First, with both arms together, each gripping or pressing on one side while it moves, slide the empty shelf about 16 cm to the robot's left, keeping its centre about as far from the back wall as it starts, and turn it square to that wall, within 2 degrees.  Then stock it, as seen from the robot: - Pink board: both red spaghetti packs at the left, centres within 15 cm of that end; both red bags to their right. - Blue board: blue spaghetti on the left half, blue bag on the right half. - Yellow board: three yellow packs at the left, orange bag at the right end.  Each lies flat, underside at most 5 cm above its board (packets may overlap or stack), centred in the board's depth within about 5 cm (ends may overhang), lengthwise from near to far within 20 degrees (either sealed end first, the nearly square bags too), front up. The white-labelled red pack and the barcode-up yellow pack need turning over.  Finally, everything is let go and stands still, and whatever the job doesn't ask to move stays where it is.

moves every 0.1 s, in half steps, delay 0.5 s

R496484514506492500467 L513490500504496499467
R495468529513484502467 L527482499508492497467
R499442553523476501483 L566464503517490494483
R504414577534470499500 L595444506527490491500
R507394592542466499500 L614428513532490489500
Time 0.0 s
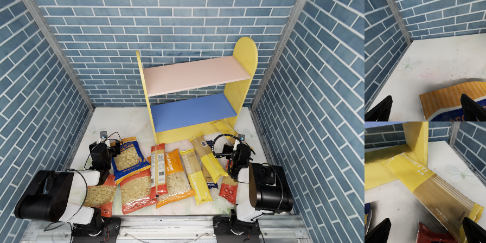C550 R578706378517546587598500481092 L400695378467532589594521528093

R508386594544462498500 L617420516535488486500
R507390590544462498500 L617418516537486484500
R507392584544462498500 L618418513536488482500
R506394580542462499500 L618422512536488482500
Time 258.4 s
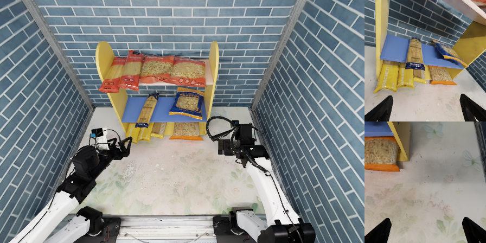C550 R561675360500578562600499501092 L438659359534522591588457478091

hold
hold
hold
hold
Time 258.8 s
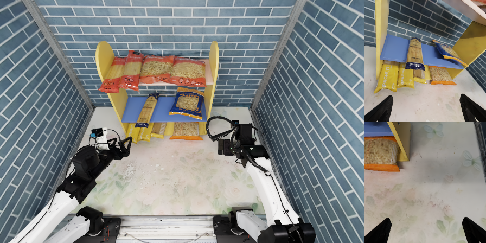C550 R561675360500578562600499501092 L438659359534522591588457478091

done
